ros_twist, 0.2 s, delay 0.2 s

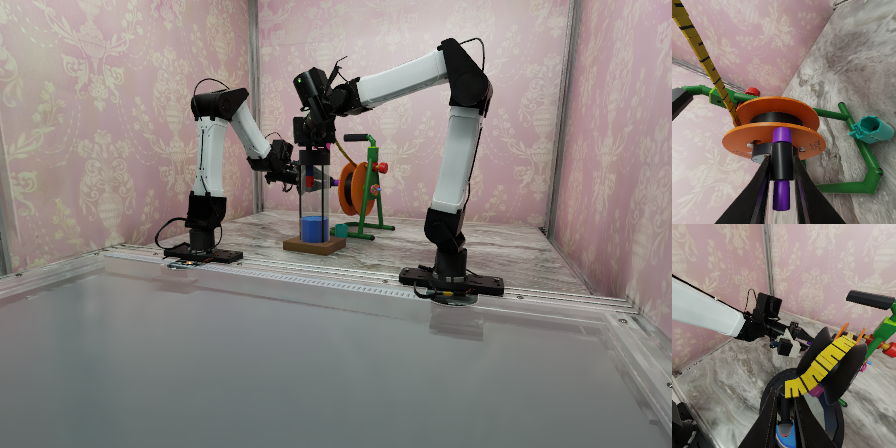R 171 83 293, 79 53 -30, 55 -83 0, 15. L 366 103 170, 20 -96 -17, -50 5 -86, 23. Camera -796 -343 273, 92 33 -19, 34 -94 0

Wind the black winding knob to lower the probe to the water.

right_twist: {linear: {x: 0.000, y: 0.000, z: 0.000}, angular: {x: 0.00, y: 0.00, z: 0.00}}
right_gripper: {position: 0.000}
left_twist: {linear: {x: 0.002, y: 0.000, z: 0.000}, angular: {x: 0.00, y: 0.00, z: 0.00}}
left_gripper: {position: 0.019}
